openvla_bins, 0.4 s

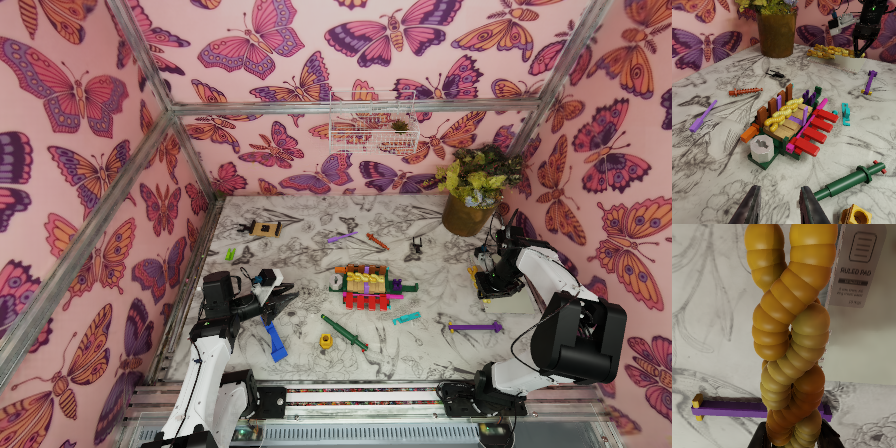R 437 207 850, 3 62 78, 100 -9 4, 25. L -117 176 762, 84 -21 51, 50 66 -55, 28. Camera 885, -2 -63 -78

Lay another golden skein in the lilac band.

92 119 128 130 106 97 0 128 128 128 128 128 128 72
